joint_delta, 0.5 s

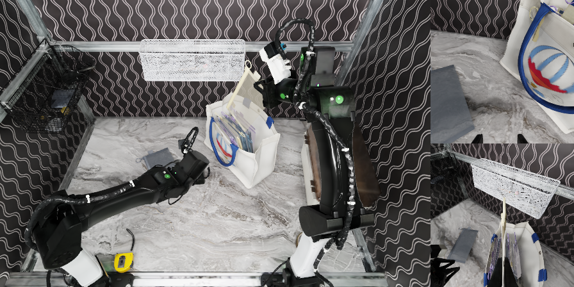R joints 7 102 141 -66 -27 -14, 415 -175 468, 73 55 -41, 61 -79 0, 2. L joints -51 95 71 -25 -29 -43, 341 18 164, 73 -13 -67, -2 -99 17, 40. Camera -129 -55 885, 63 0 -78, 0 -100 0

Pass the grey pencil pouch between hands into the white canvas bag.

R431532471639495449498 L618665737200623401500
